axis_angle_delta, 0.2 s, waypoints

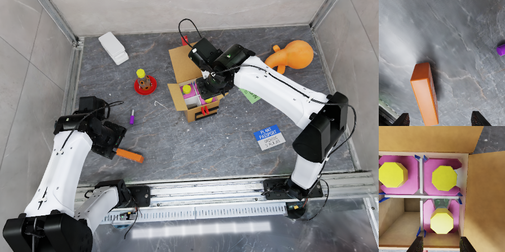R 336 -24 160, 26 9 -96, 30 -95 0, 38. L 179 305 102, 8 -6 -100, 89 -44 9, 58. Camera -21 53 804, 34 0 -94, -5 -100 -2

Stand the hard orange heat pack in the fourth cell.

right position: 0.1 0.0 -0.3; rotation: -0.66 0.59 -0.47 0.4; gripper: 3.6
left position: -1.8 1.2 -2.3; rotation: 0.30 0.55 0.78 9.2; gripper: 5.8
